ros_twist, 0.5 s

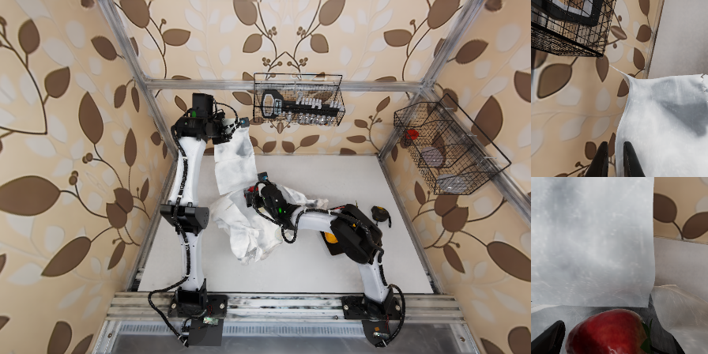R 421 114 123, 80 48 -36, 45 -88 -16, 90. L 536 206 353, 71 -34 -61, -69 -19 -70, 12. Camera -122 69 890, 62 0 -78, 1 -100 0

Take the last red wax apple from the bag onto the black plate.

right_twist: {linear: {x: 0.009, y: -0.007, z: 0.005}, angular: {x: -0.01, y: -0.02, z: -0.04}}
right_gripper: {position: 0.090}
left_twist: {linear: {x: -0.001, y: 0.000, z: 0.000}, angular: {x: 0.00, y: -0.01, z: -0.01}}
left_gripper: {position: 0.000}
